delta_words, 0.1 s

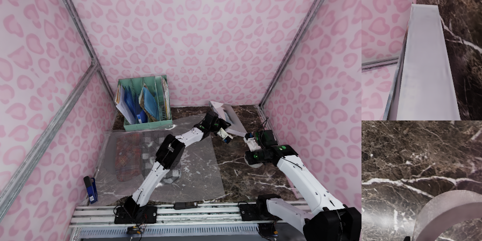R 350 744 364, -9 92 38, 98 1 22, 14. L 290 774 591, 85 40 35, -38 92 -13, 39. Camera 873, -1 77 64, 100 1 0

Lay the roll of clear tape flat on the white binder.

R right 0 close 14 L right 2 down 20 near 4 tipaway 1 cw 2 tipleft 1 close 3
